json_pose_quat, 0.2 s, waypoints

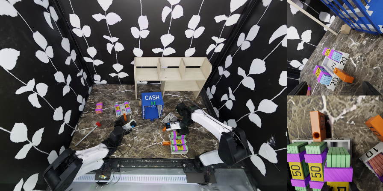R 187 -190 89, -16 16 -97, 99 -2 -16, 26. L 271 183 103, 94 -19 -30, -35 -56 -75, 79. Camera -134 55 883, 64 0 -77, 1 -100 1
{"right": {"position": [0.187, -0.190, 0.089], "rotation": [0.112, -0.713, -0.692, 0.003], "gripper": 0.026}, "left": {"position": [0.271, 0.183, 0.103], "rotation": [0.205, -0.686, 0.421, -0.557], "gripper": 0.079}}

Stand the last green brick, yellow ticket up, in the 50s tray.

{"right": {"position": [0.184, -0.190, 0.088], "rotation": [0.112, -0.711, -0.695, 0.002], "gripper": 0.009}, "left": {"position": [0.286, 0.224, 0.083], "rotation": [0.146, -0.762, 0.344, -0.529]}}
